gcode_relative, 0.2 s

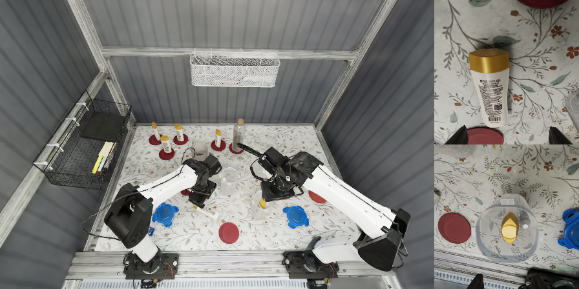R 184 -139 203, 10 10 -99, 17 -98 -8, 37. L 226 104 88, 0 -12 -99, 86 -51 6, 68. Camera -125 66 893, 63 -2 -78, -1 -100 1

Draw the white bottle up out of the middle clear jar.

T1 G91 G1 X0.0 Y0.0 Z0.0 A0.0 B0.0 C0.0 S36.9
T2 G91 G1 X0.0 Y0.0 Z0.0 A0.1 B0.1 C0.0 S68.3
